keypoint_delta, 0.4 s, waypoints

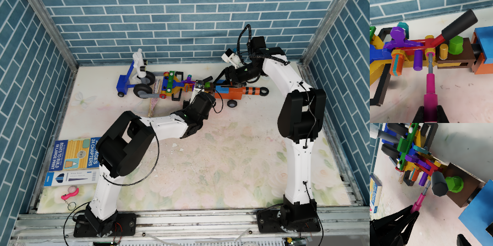R 130 703 601, -77 64 10, 62 68 39, 55. L 37 757 554, 6 52 85, 99 7 -12, 14. Camera 833, -1 86 51, 100 1 0

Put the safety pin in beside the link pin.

R500500500497496498503503502 L500502506488496503515499499
